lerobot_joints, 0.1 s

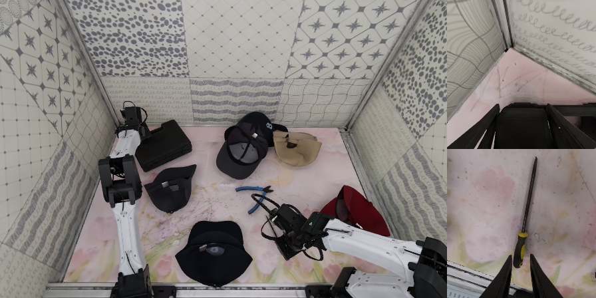R joints 49 72 38 -48 3 19, 144 -155 41, 12 7 -99, 47 -88 -1, 29. L joints 10 145 126 -29 -15 -17, 630 457 62, 59 36 -73, 53 -85 1, 75. Camera -109 69 884, 63 -1 -78, 0 -100 1
{"right_j1.pos": 48.6, "right_j2.pos": 71.9, "right_j3.pos": 37.8, "right_j4.pos": -47.5, "right_j5.pos": 2.9, "right_j6.pos": 19.5, "right_grip.pos": 31, "left_j1.pos": 10.0, "left_j2.pos": 145.5, "left_j3.pos": 125.9, "left_j4.pos": -28.6, "left_j5.pos": -14.9, "left_j6.pos": -16.7, "left_grip.pos": 81}

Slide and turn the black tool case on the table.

{"right_j1.pos": 50.1, "right_j2.pos": 73.9, "right_j3.pos": 38.0, "right_j4.pos": -46.6, "right_j5.pos": 4.4, "right_j6.pos": 29.9, "right_grip.pos": 39, "left_j1.pos": 11.2, "left_j2.pos": 143.6, "left_j3.pos": 122.8, "left_j4.pos": -29.3, "left_j5.pos": -23.8, "left_j6.pos": -25.4, "left_grip.pos": 69}
